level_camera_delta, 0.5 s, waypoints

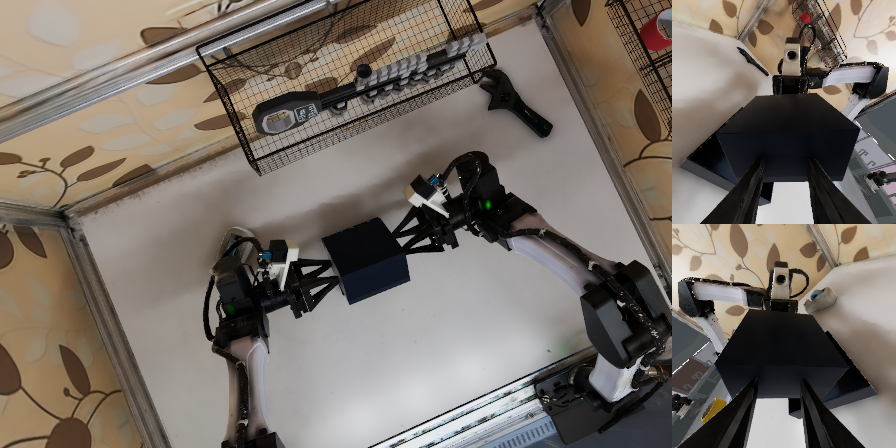R 128 866 19, -88 10 -46, -24 73 64, 41. L -12 867 -43, 93 10 35, 31 -74 -60, 41. Camera 976, 0 100 6, 100 0 0

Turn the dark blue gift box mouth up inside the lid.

R495477499482506501499 L506476506489495486498
